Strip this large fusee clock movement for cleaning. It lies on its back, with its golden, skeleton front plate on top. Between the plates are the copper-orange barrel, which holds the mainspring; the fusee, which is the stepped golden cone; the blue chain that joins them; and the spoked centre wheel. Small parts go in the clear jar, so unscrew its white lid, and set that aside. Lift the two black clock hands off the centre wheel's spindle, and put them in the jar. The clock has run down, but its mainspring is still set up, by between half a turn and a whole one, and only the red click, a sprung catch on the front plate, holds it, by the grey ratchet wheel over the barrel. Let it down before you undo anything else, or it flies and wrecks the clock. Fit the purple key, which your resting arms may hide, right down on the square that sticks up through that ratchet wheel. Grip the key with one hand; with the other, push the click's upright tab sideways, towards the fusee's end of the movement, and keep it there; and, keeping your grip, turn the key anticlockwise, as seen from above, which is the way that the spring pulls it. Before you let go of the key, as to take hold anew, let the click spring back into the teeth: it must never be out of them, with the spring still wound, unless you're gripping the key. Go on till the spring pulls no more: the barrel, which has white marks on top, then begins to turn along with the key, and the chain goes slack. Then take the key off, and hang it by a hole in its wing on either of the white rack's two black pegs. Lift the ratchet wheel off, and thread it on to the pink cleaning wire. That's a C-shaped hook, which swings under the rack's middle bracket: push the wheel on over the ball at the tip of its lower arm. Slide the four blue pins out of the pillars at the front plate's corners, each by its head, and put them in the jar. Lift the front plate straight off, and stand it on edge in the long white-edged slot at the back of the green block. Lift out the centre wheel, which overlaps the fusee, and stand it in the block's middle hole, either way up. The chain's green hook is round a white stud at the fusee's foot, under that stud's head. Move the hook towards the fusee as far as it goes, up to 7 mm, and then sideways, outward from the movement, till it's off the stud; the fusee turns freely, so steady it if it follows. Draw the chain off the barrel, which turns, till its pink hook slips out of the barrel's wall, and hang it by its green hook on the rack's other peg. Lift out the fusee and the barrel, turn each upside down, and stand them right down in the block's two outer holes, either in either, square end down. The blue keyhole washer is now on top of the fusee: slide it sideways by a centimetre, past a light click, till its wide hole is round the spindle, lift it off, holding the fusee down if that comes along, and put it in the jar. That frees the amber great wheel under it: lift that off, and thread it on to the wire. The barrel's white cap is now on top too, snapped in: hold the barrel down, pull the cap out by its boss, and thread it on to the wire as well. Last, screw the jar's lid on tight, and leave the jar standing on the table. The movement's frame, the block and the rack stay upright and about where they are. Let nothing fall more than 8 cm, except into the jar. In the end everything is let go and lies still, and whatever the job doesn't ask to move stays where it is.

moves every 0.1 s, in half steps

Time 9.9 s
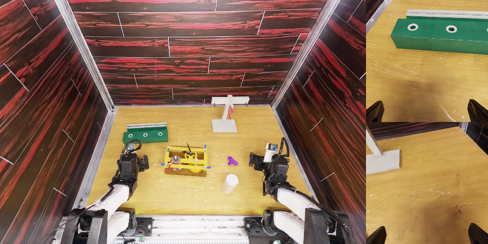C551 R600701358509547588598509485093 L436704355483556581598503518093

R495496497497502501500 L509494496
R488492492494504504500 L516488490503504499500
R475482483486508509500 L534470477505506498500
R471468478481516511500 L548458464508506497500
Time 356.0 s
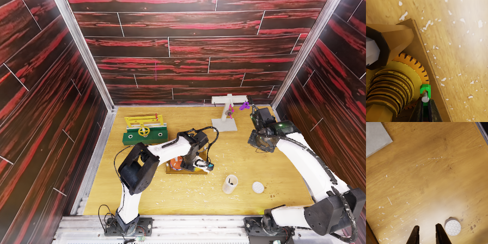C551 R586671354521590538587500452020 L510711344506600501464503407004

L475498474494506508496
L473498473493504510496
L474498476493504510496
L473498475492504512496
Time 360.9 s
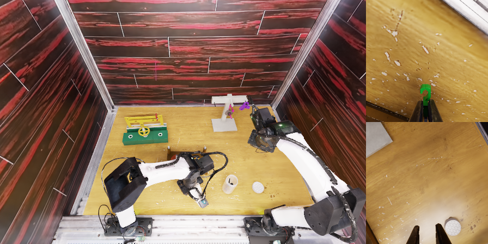C551 R586671354521590538587500452020 L509710316503600498415501447004

L495504479
L494504481
L492508480
L490512475
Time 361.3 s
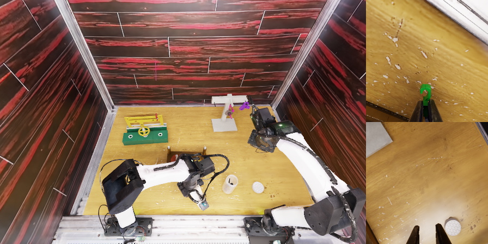C551 R586671354521590538587500452020 L509709314504600499415502447004

L491512478
L491510482
L493510487
L492510489
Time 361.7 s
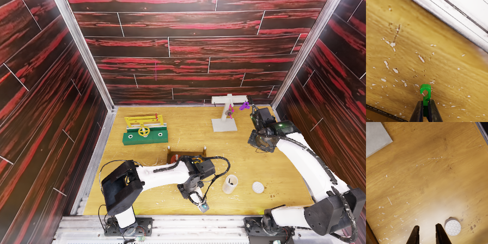C551 R586671354521590538587500452020 L509709312504600498415502447004

L491510491
L489510490
L491510491
L493508492
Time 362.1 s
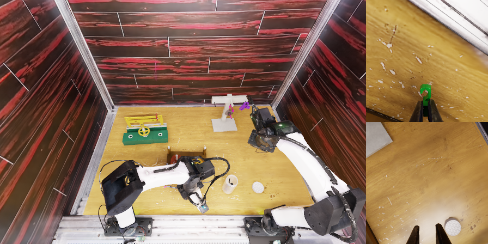C551 R586671354521590538587500452020 L508710312503600498415501447004

L496506495
L496504495
L496504498
hold
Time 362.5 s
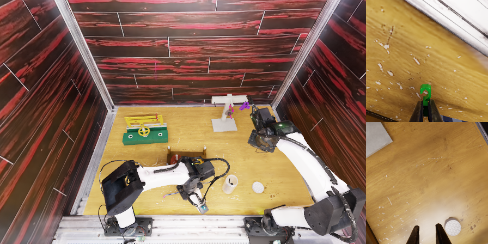C551 R586671354521590538587500452020 L508710311502600498415501447004

hold
hold
hold
hold
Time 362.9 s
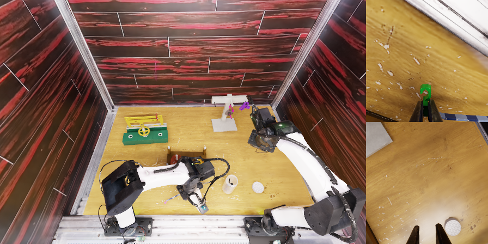C551 R586671354521590538587500452020 L508710311502600498415501447004

hold
hold
hold
hold
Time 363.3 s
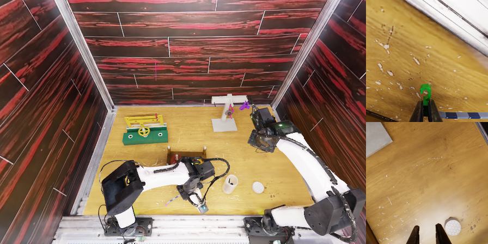C551 R586671354521590538587500452020 L508710311502600498415501447004

hold
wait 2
L500496500
L500492500
L500478500
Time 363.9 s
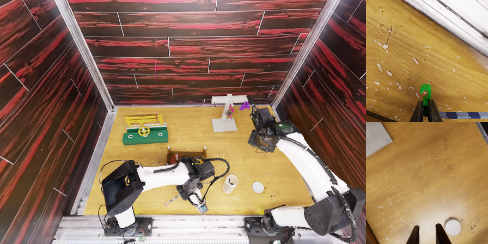C551 R586671354521590538587500452020 L508710311501600497415500447004

L502464501
L503446504
L503434504502498496496
L497420505502494492496
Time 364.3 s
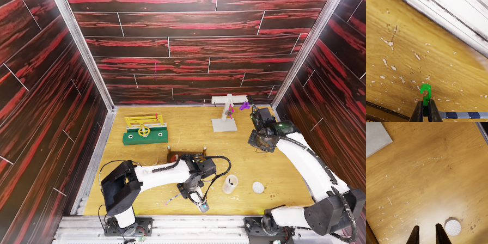C551 R586671354521590538587500452020 L508705311501600497415499447004

L492408507505490487496
L489396512508482480496
L487388516508474475496
L485382524511466470496
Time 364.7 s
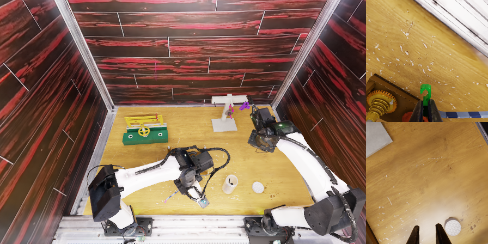C551 R586671354521590538587500452020 L507690313510599502419510442004

L486382527510462467496
L489386530511460465496
L493388532512460463496
L498396535512460463496
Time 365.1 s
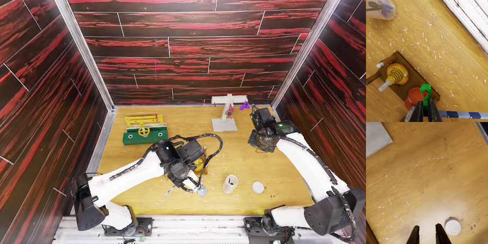C551 R586671354521590538587500452020 L505674317524596511434525429004

L501398538513460462496
L504402545514458460496
L507404548515458458496
L510408555517458457496
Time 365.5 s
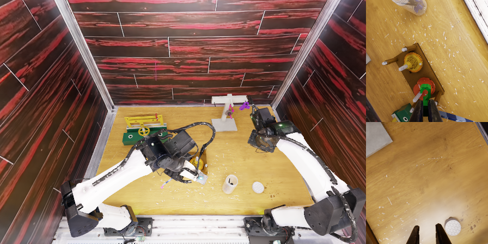C551 R586671354521590538587500452020 L504663322535591521453537420004

L516408562519458454496
L521410569522456453496
L523410573525456452496
L529410575526456450496
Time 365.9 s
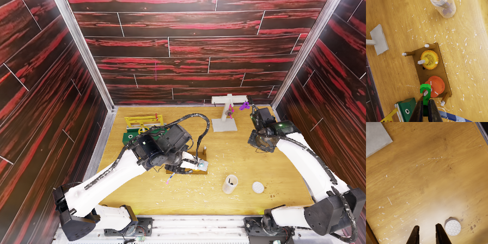C551 R586671354521590538587500452020 L505656329543584533475546415004

L529410580528454449496
L530414585529454448496
L530420587529454448496
L530432590527454447496
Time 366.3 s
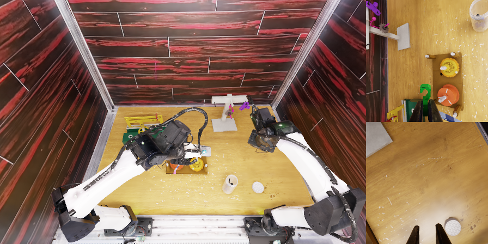C551 R586671354521590538587500452020 L509650338549573548500555417004

L530436590527452447496
L536438592530452446496
L538440596530454446496
L543448601530454446496
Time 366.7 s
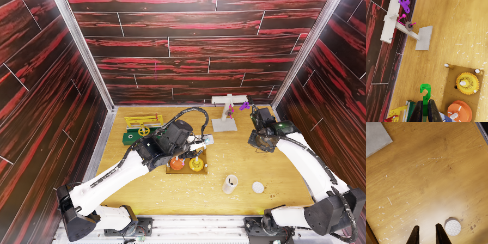C551 R586671354521590538587500452020 L513648348549560563525560424004

L545454602528454445496
L546458604530452446496
L544458603531452444496
L544460603531452444496
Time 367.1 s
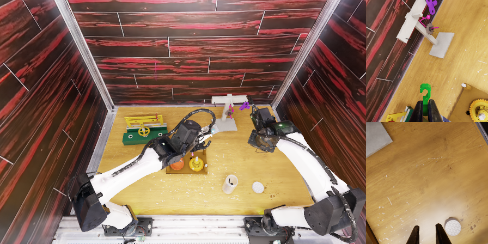C551 R586671354521590538587500452020 L519652362543548577549559436004

L541462600532454442496
L531454576529464452496
L528458573529466452496
L530460574529464452496
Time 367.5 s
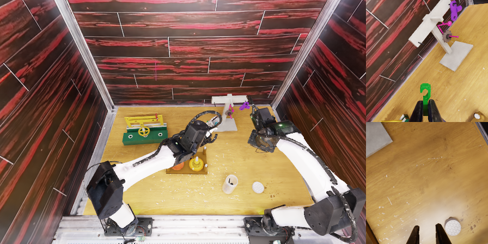C551 R586671354521590538587500452020 L524655373535537586566555449004

L529464566527468456496
L532472568525468455496
L535460572529468452496
L536446570530468450496
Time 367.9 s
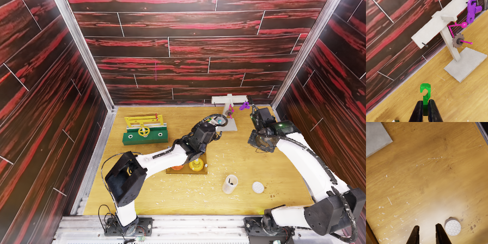C551 R586671354521590538587500452020 L530663383527530592577550461004

L536456570530468450496
L534464569529466452496
L534470569528468454496
L532478568528468454496
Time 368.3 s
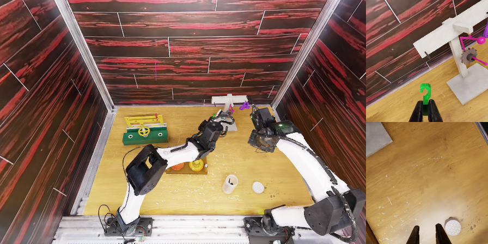C551 R586671354521590538587500452020 L536667393517521596587543475004

L529482566525468455496
L525480565525468456496
L514472548522474462496
L509472540522478466496
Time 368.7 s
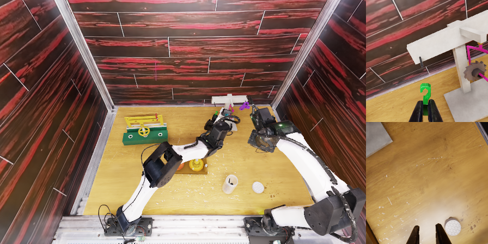C551 R586671354521590538587500452020 L542673402508514599593534487004

L505472534521480468496
L507474535520482470496
L505480530516482472496
L501480525515484476496
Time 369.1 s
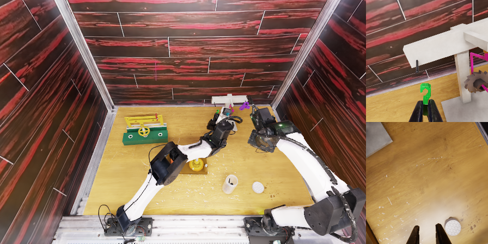C551 R586671354521590538587500452020 L545675406503510599596528494004

L500476522514486478496
L496472516513488480496
L496474516512490481496
L498480517511490483496
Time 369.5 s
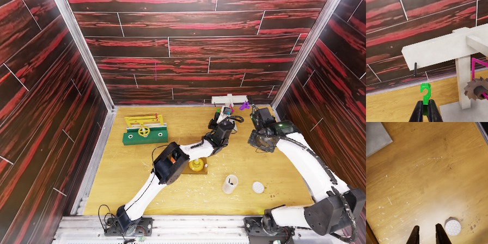C551 R586671354521590538587500452020 L546674408501508600597524497004

L500484518511488483496
L499488515510490485496
L495488511509490487496
L491484509508492488496
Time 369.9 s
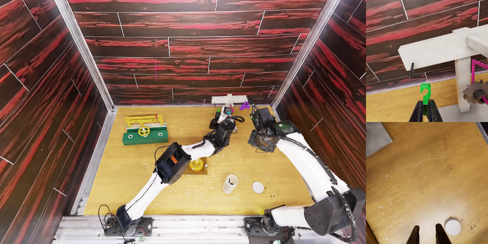C551 R586671354521590538587500452020 L547676409499507600597523499004

L492478507509492487496
L494476508509494487496
L495478506511494488496
L495480506510494489496
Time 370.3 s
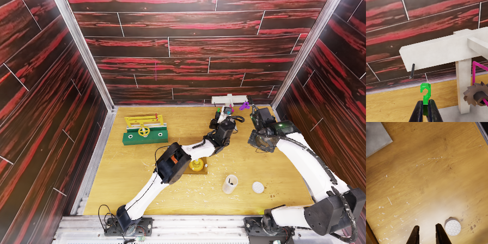C551 R586671354521590538587500452020 L546675409498506600598521500004

L495482504507494490496
L496484503506496492496
L497486501505498494496
L497492501
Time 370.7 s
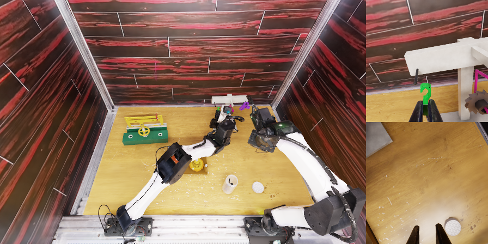C551 R586671354521590538587500452020 L546673410496503600598517503004

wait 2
L500504500
L500506500
L500506500
L500506500
L500504500
L500506500
L500506500
L500504500
L499504502
L500506504
L499504511497500501496
L496504516
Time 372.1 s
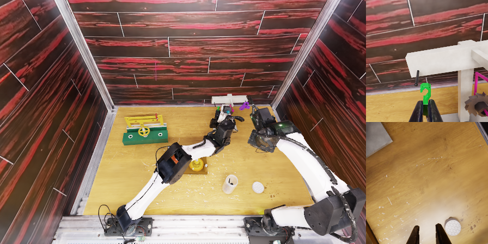C551 R586671354521590538587500452020 L546673410496502600599517503004

L495504522496498500496
L493498526
L496494525498500495496
L498492521498500495496
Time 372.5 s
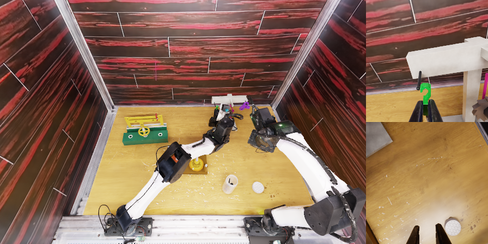C551 R586671354521590538587500452020 L545674413494504600598517505004

L501494521498502495496
L503494515
L503496513
L503496513
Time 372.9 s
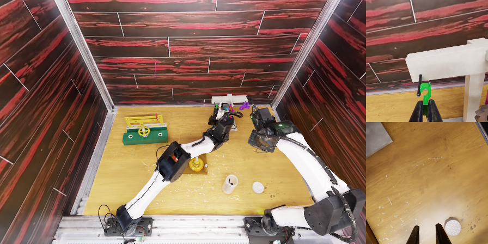C551 R586671354521590538587500452020 L544674415494505600598517505004

L504494509
L503494508
L502492505
L502490505
L502490505
L502490505
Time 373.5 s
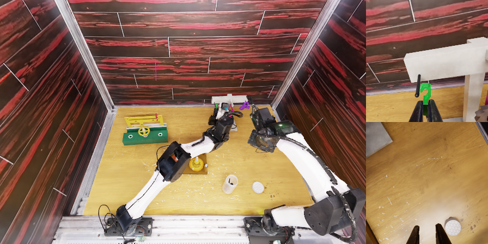C551 R586671354521590538587500452020 L545674415495505600599516504004

L502492505
L501496503
hold
hold
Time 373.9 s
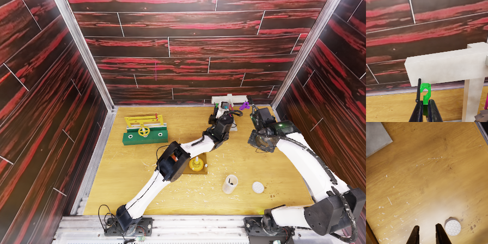C551 R586671354521590538587500452020 L545673416495505600599515504004

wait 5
L500500500498498499496
L498500499
L496498500
L494498499
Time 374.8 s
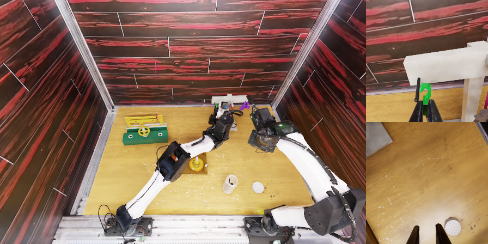C551 R586671354521590538587500452020 L545673416495505600599515504004

L492496498
L489494499
L487494498
L486494497
L486490497
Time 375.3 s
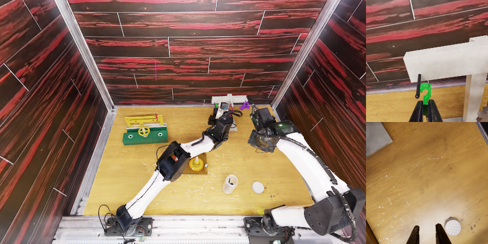C551 R586671354521590538587500452020 L544675416495506600599516504004

L488482496
L488474496
L491472495
L491472495
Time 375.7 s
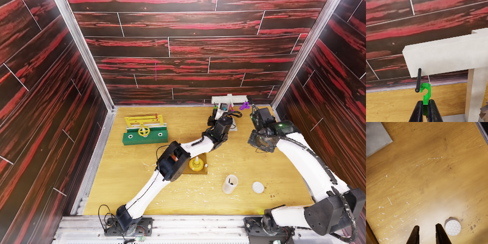C551 R586671354521590538587500452020 L544677416495508600598517504004

L493468496504498493496
L493464496505498494496
L495468497505500494496
L496480498505500496496
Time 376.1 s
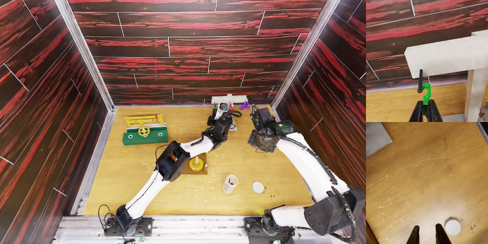C551 R586671354521590538587500452020 L543676416495508600599517503004

L496484500505498496496
L496486500505498496496
L496486500505498496496
L496486500
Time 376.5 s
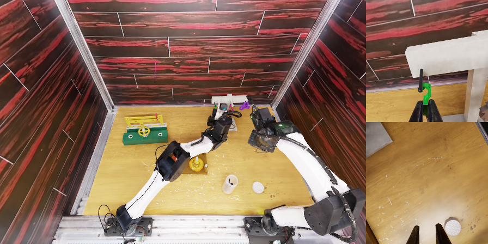C551 R586671354521590538587500452020 L543676416496507600599516503004

L496486500
L496486500
L496486500
L496486500
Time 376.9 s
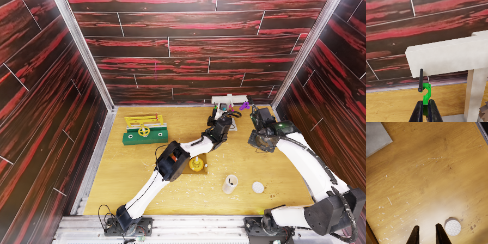C551 R586671354521590538587500452020 L543676416496507600599516503004

L496486500
L496486500
L496486500
L496486500
L496488500
L496488500
L496488500
L496488500
L496488500
L496488500
L497488501
L497488501
L497488501
L497488501
L497488501
L497488501
L497486501
L497484501
L496480503
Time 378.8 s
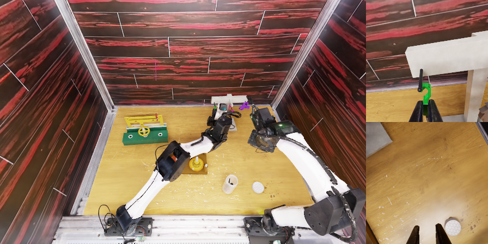C551 R586671354521590538587500452020 L543676415495507600599516504004

L496478503
L498476504
L498476504
L498476504
L498476504
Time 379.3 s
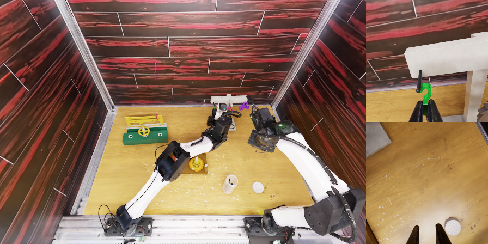C551 R586671354521590538587500452020 L543676415495507600599516504004

L498476504
L498476504
L500484504
L504510505
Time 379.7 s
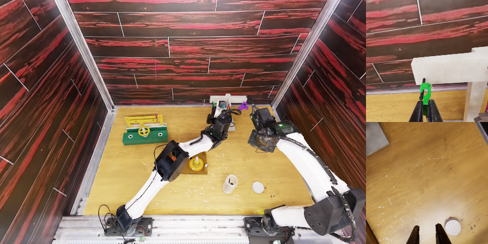C551 R586671354521590538587500452020 L542670416493504600599512507004

L510516503
L508536502496504507496
L508556502492504512496
L512566499489504512496
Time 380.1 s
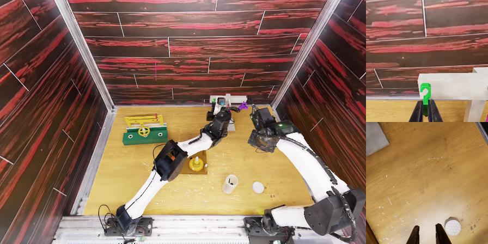C551 R586671354521590538587500452020 L540665416492500600599507508004

L517574497487506516496
L520576497487506516496
L520578497486508518496
L520580497485508517496
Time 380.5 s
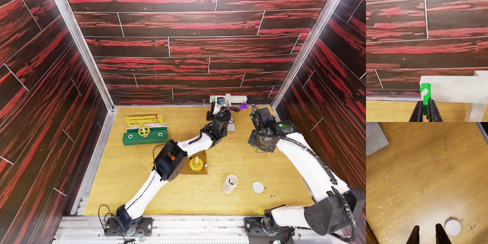C551 R586671354521590538587500452020 L540664417491498600599506509004

L521582498484508519496
L521582498484508519496
L521582498484508519496
L520580497484508519496
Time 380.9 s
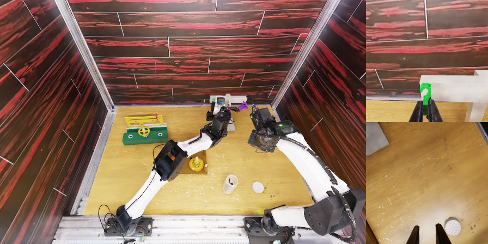C551 R586671354521590538587500452020 L540665417491499600599507509004

L520578497485506517496
L517568497487506516496
L512560499489504512496
L508558502489502512496
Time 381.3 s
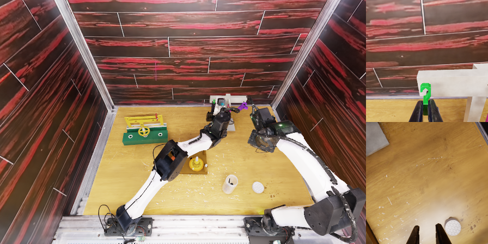C551 R586671354521590538587500452020 L541666417493500600599508507004

L506556501489502512496
L504554502490500511496
L502554501489498512496
L502550501490498511496
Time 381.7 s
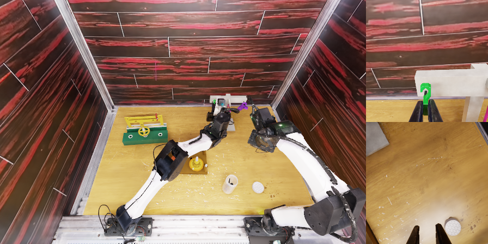C551 R586671354521590538587500452020 L541667417494500600600507506004

L502550501489498512496
L500548500489498512496
L495530502494498508496
L495458502509500491496
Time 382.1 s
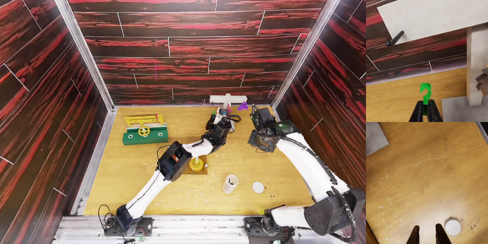C551 R586671354521590538587500452020 L542688415494514599597526503004

L498388504522500475496
L500382504523500473496
L500386504522500475496
L500394504521500477496
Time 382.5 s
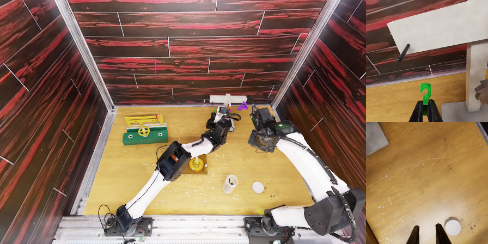C551 R586671354521590538587500452020 L542681416494510599598521504004

L498420504516500481496
L499462502510500489496
L499504502
L501528503
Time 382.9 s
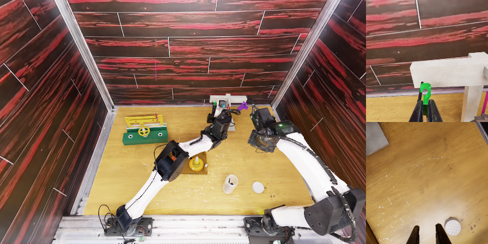C551 R586671354521590538587500452020 L542670416495502600599511505004

L502534501495500506496
L502534501495500506496
L502532501495500506496
L502532501495500506496
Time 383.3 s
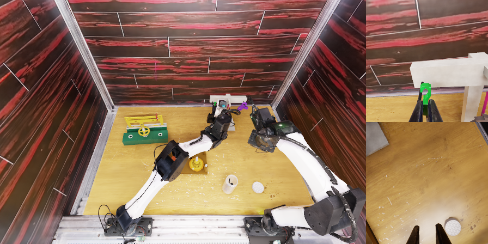C551 R586671354521590538587500452020 L542670416495502600599511505004

L500532500495500506496
L502530501495500506496
L500530500495500506496
L500526500495500504496
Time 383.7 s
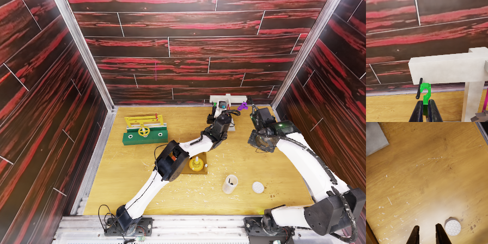C551 R586671354521590538587500452020 L542672416494504600599513505004

L500516500
L500504500
hold
L500496500
